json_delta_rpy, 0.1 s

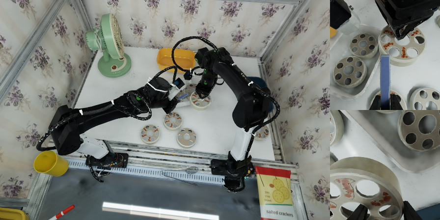R 322 -151 155, -1 -1 -100, 88 -47 -1, 40. L 250 -18 197, 48 -62 -62, -79 -61 0, 10. Camera -196 8 894, 49 3 -87, 7 -100 0

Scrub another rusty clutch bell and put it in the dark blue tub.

{"right": {"position": {"x": -0.3, "y": 0.0, "z": 1.0}, "rotation": {"roll": -0.1, "pitch": 0.1, "yaw": 0.1}, "grip": 0.00}, "left": {"position": {"x": 10.7, "y": -7.7, "z": -1.3}, "rotation": {"roll": 0.3, "pitch": 0.4, "yaw": 0.5}, "grip": 0.00}}
